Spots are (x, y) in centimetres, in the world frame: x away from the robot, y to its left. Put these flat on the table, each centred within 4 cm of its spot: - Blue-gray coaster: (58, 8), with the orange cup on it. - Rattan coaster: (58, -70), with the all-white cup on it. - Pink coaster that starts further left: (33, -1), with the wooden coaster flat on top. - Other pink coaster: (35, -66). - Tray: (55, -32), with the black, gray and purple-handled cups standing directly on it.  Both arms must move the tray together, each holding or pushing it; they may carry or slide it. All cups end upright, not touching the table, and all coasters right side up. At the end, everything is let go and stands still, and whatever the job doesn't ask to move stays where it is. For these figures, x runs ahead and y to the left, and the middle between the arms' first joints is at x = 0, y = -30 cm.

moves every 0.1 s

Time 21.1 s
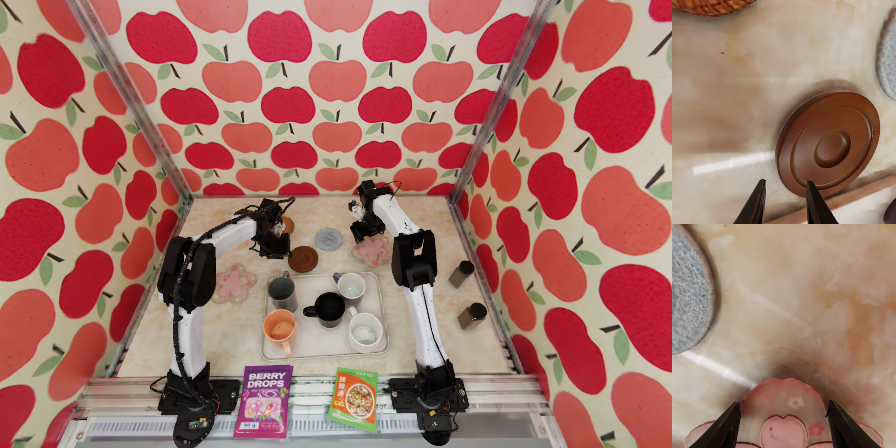C550 R526711409490599511585503553065 L456710388533593513594466503028

R497487513506500501500 L500496501
R497488513506500501500 L500496501
R497487513506500501500 L500496501
R498490512506500501500 L500497500
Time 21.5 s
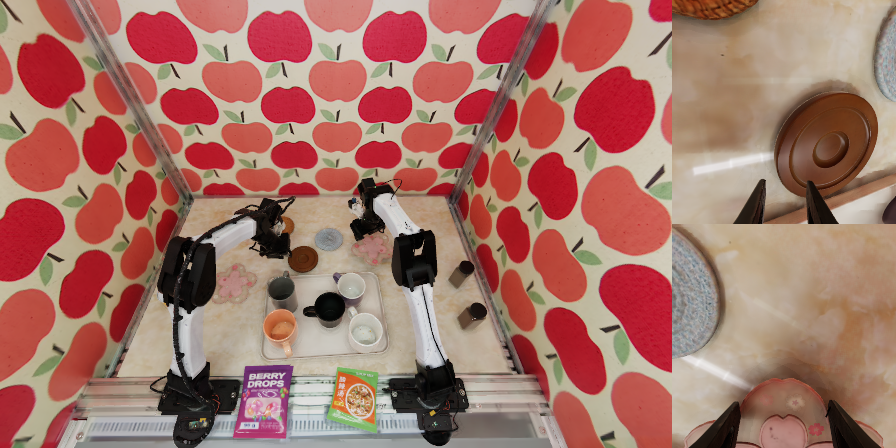C550 R525708411489598514585502553065 L456710388533593513594466503028

R499495508504500501500 L500498500
R499499505
R499499504
R499499503
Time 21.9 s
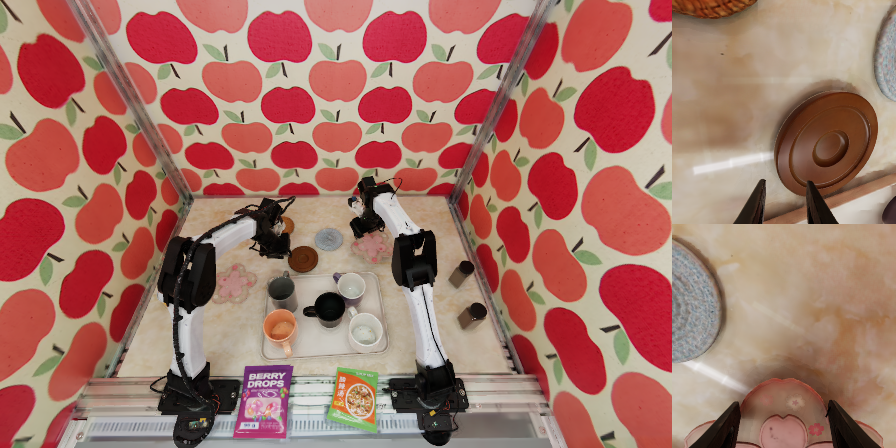C550 R525708412489598516585501553065 L456710388533593513594466503028

R500499502
hold
hold
hold
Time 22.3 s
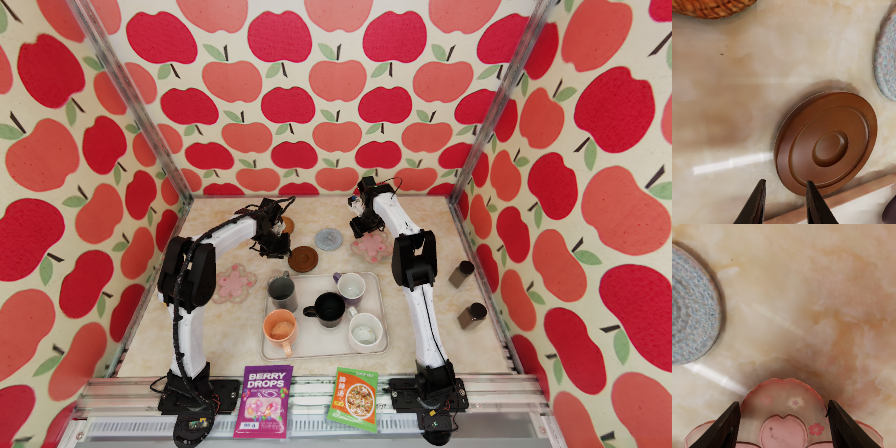C550 R525707413488598517585501553065 L456710388533593513594466503028

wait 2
R506493496500500500508
R511486492
R522482484
R533475479
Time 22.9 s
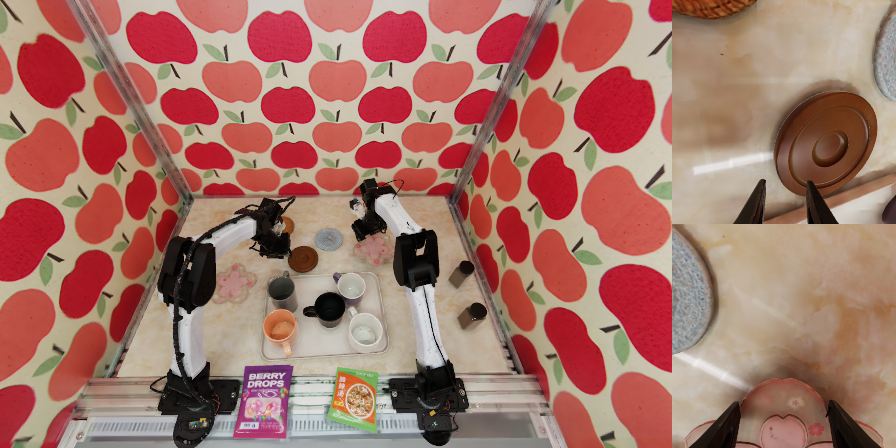C550 R528709409490599513585502553065 L456709388533593513594466503028

R532469482
R532470485505499502500
R530477483504498502500
R532485476502497502500
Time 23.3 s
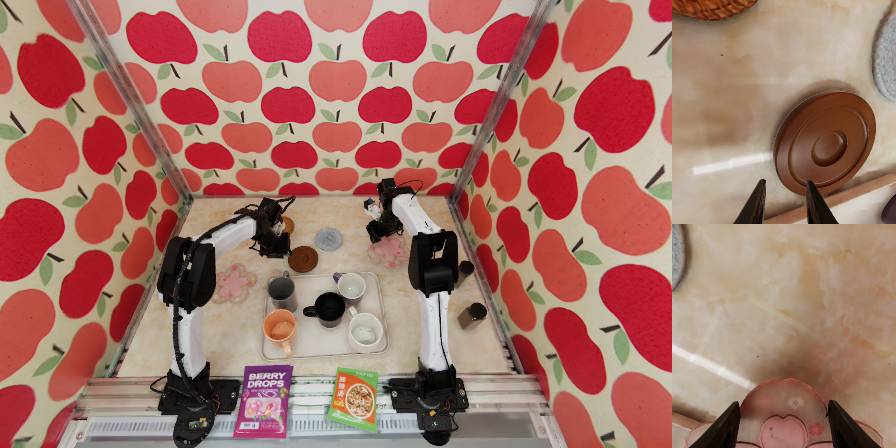C550 R540703403490599514585501552065 L456709388533593513594466503028

R524487482502497502500
R524488483503497502500
R525489482504497503500
R530491476503497503500
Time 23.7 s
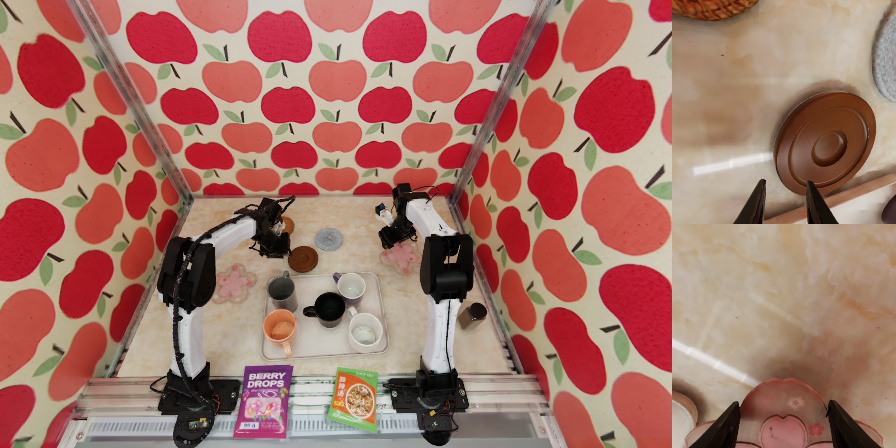C550 R549703398490599514585501553065 L456709388533593513594466503028

R524490482503498503500
R525494484504498502500
R524500483504497502500
R527505477502497502500
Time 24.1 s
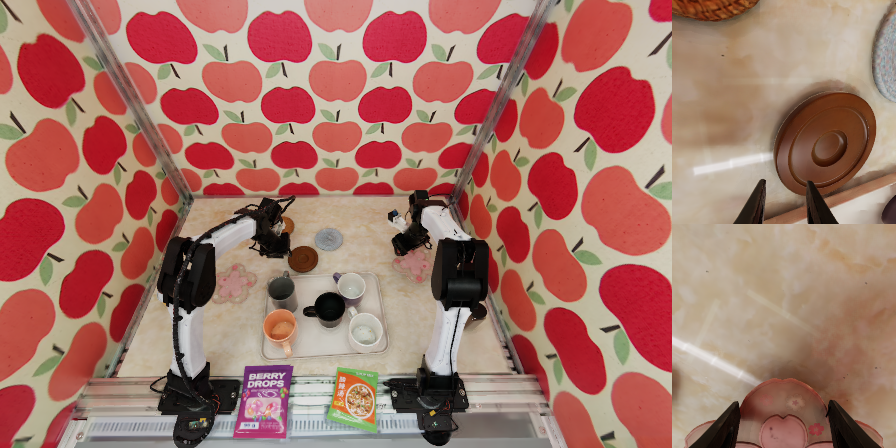C550 R560705391490599514584501553065 L456709388533593513594466503028

R524510482503497503500
R517513488504497502500
R508512493504497502500
R501511497504497502500
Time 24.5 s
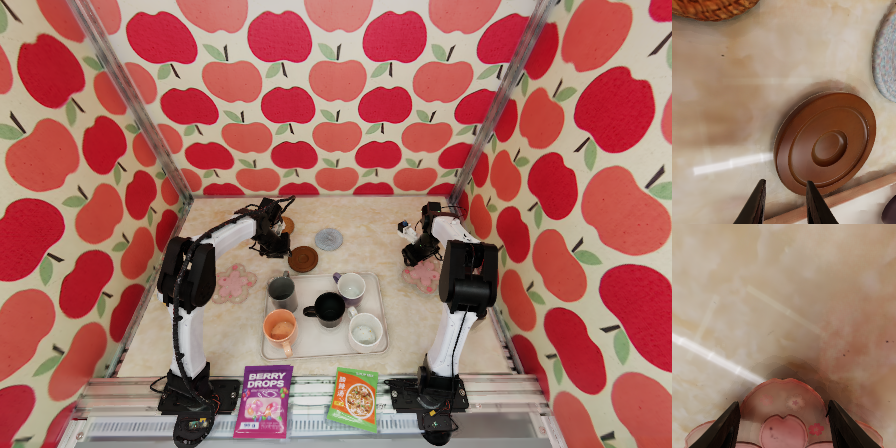C550 R568711386490599513584501554065 L456709388533593513594466503028

R498508501504498503500
R496508501503498503500
R496507500502499503500
R497508498
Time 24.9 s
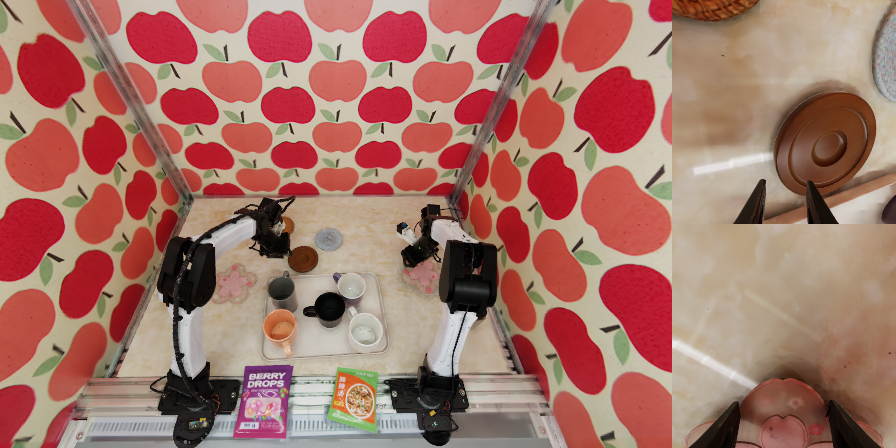C550 R567713387490598516583499556065 L456709388533593513594466503028

R497510496
R497511495
R497513495
R497513495
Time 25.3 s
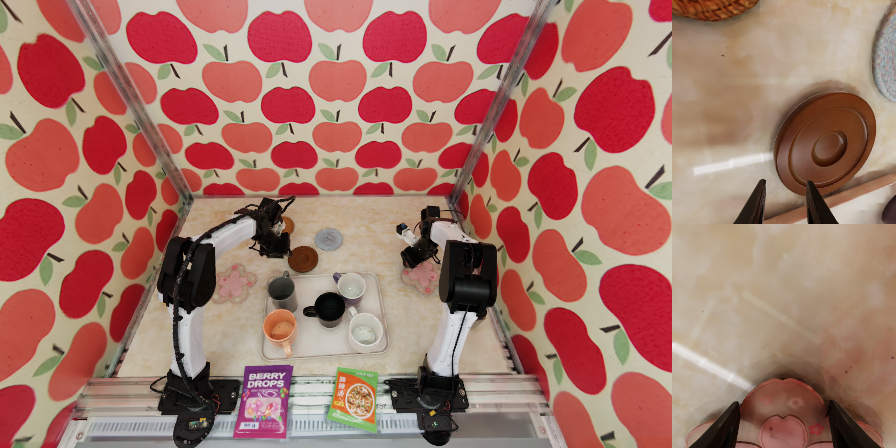C550 R567715387490598518583499556065 L456709388533593513594466503028

R497512494498500503500
R497510494498500503500
R497508493498500503500
R497507494498500503500
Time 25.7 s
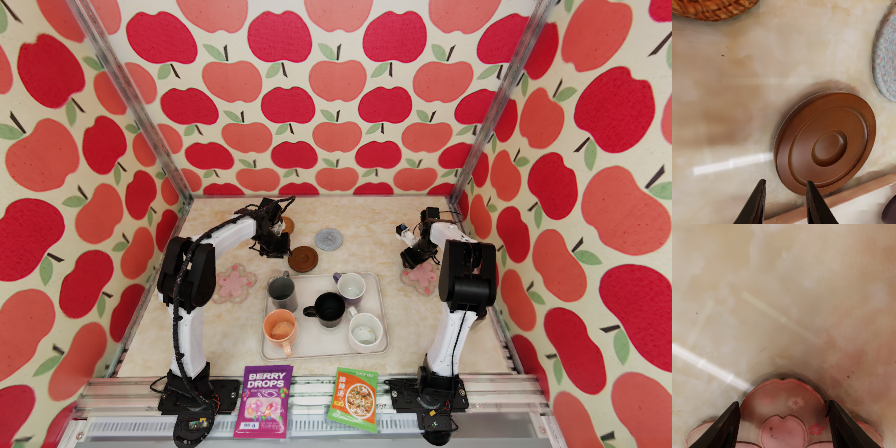C550 R567716388490598518583498556065 L456709388533593513594466503028

R496507493497500503500
R496506493497500503500
R497506493498500502500
R498504494
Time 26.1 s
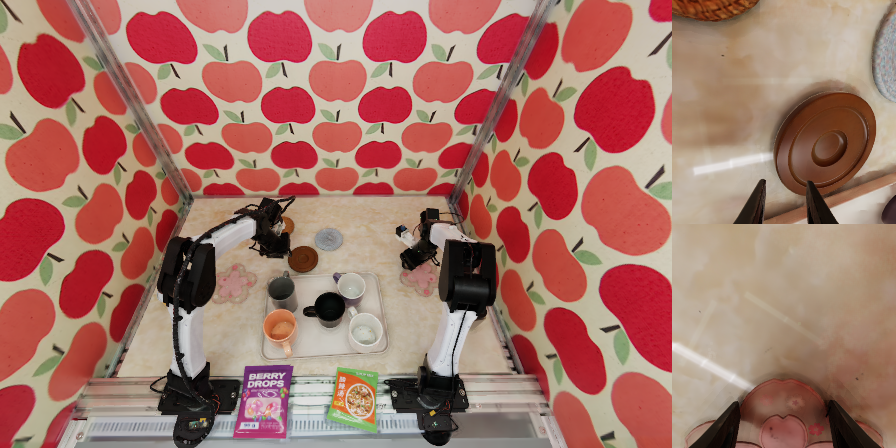C550 R567717387488598518583500556065 L456709388533593513594466503028

R499503496
R499503496
R499503496
R499503496
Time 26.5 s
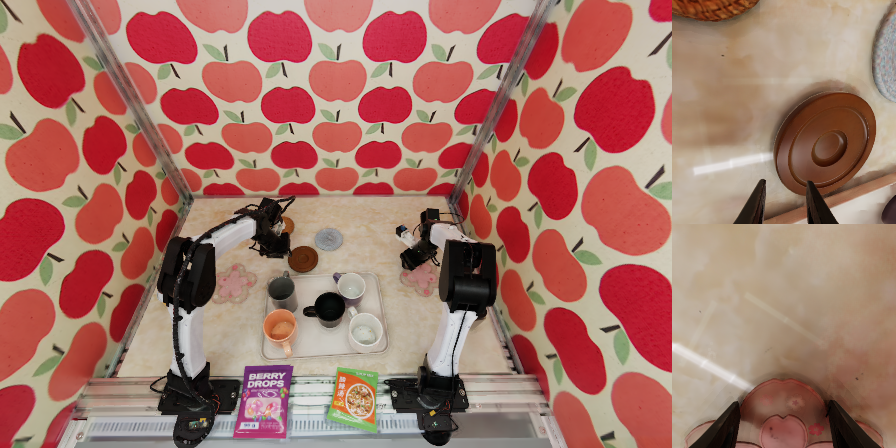C550 R567717387488598518583500556065 L456709388533593513594466503028

R499503496
R499503496
R499503496
R499503496
R499503496
R499503496
R499502496498500501514 L503507499
R499502496498500501512 L507514498501501500500
R500502497498501500507 L506519498
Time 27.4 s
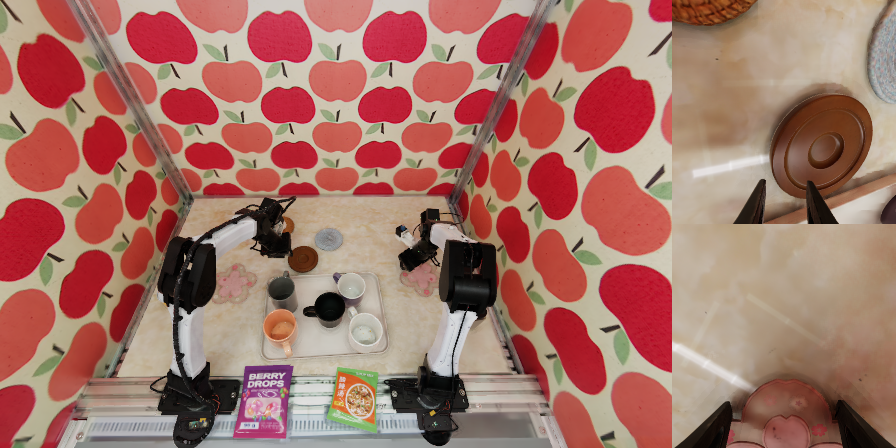C550 R566717387487597518583501556077 L457710389534593514594466502028

R501502497 L503524497
R501495497 L500525498
R501487497 L498526499
R501478498 L498527497
